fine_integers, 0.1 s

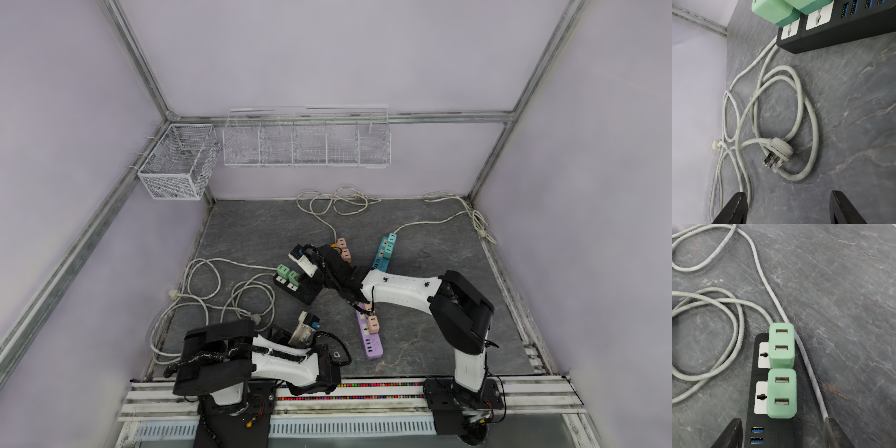R 313 140 129, 45 67 -59, 84 -55 1, 47. L 151 203 85, 77 45 -45, -14 -57 -81, 46. Camera -109 41 884, 63 -1 -77, -2 -100 0
31327,13979,12867,-21759,-11843,-11162,4696,15119,20277,8468,-20660,6525,-9024,4588

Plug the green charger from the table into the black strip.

done
